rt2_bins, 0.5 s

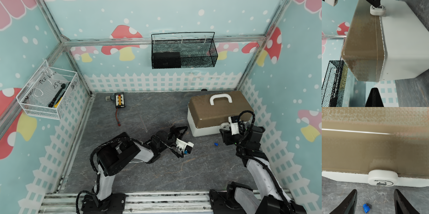R 312 -324 148, 84 17 -52, 19 -98 -1, 49. L 323 -107 152, 60 -80 -4, -2 3 -100, 0. Camera -108 29 884, 62 0 -78, -1 -100 -1

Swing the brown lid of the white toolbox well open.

0 117 102 169 121 159 128 171 127 127 129 127 127 128 255
